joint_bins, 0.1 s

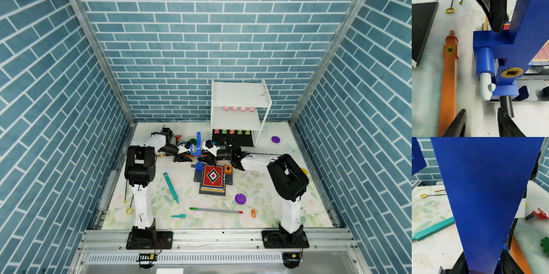R joints 33 115 67 25 -48 -19, 361 80 142, 11 96 -26, 99 -11 2, 37. L joints -4 125 91 -55 55 91, 398 135 68, -6 -81 -58, -100 9 -2, 37. Camera -122 58 892, 63 -1 -78, -1 -100 0

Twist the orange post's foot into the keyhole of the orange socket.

127 126 126 127 127 127 102 125 133 137 129 123 121 103
